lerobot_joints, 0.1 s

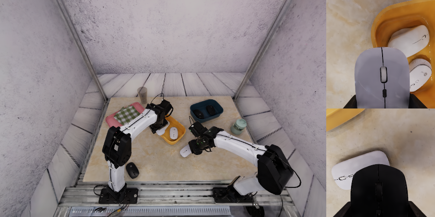R joints 38 85 55 -48 4 20, 243 -140 90, 23 6 -97, 28 -96 1, 62. L joints -34 110 95 -63 -10 -67, 357 96 136, 26 3 -97, 54 -84 12, 55. Camera -124 63 885, 65 0 -76, -1 -100 -1
{"right_j1.pos": 37.6, "right_j2.pos": 85.0, "right_j3.pos": 55.2, "right_j4.pos": -48.2, "right_j5.pos": 4.2, "right_j6.pos": 19.9, "right_grip.pos": 72, "left_j1.pos": -34.0, "left_j2.pos": 110.2, "left_j3.pos": 94.9, "left_j4.pos": -63.4, "left_j5.pos": -10.0, "left_j6.pos": -67.3, "left_grip.pos": 64}

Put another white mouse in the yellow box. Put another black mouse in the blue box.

{"right_j1.pos": 31.1, "right_j2.pos": 89.4, "right_j3.pos": 59.2, "right_j4.pos": -46.2, "right_j5.pos": 5.7, "right_j6.pos": 15.4, "right_grip.pos": 65, "left_j1.pos": -36.2, "left_j2.pos": 115.8, "left_j3.pos": 99.9, "left_j4.pos": -64.9, "left_j5.pos": -14.7, "left_j6.pos": -59.4, "left_grip.pos": 57}
